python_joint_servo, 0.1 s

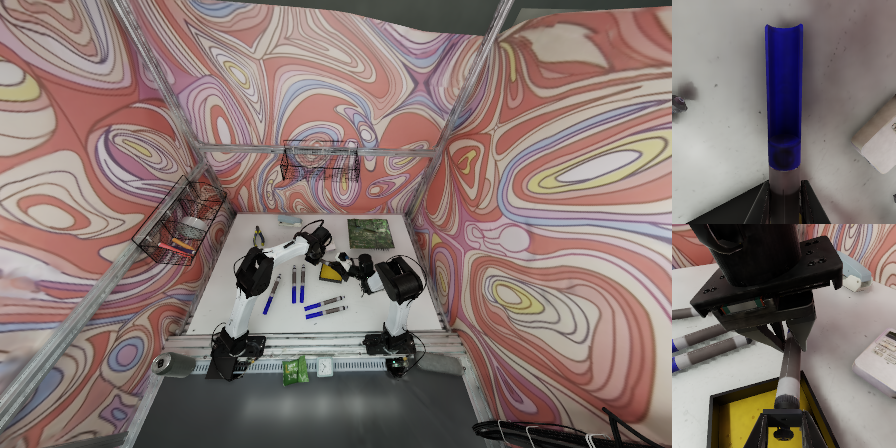R joints 19 107 27 57 -42 -16, 329 -76 72, 44 85 -29, 89 -46 0, 24. L joints -40 126 100 -49 -7 -98, 383 7 50, 27 -7 -96, 82 -50 26, 18. Camera -135 -55 921, 66 -3 -75, -2 -100 3
right.servo_j([0.326, 1.867, 0.479, 0.990, -0.728, -0.274])
right.gripper.move(0.024)
left.servo_j([-0.693, 2.206, 1.740, -0.850, -0.122, -1.711])
left.gripper.move(0.018)

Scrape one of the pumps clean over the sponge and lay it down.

right.servo_j([0.281, 1.833, 0.450, 0.934, -0.745, -0.293])
right.gripper.move(0.000)
left.servo_j([-0.653, 2.191, 1.729, -0.864, -0.190, -1.694])
left.gripper.move(0.000)
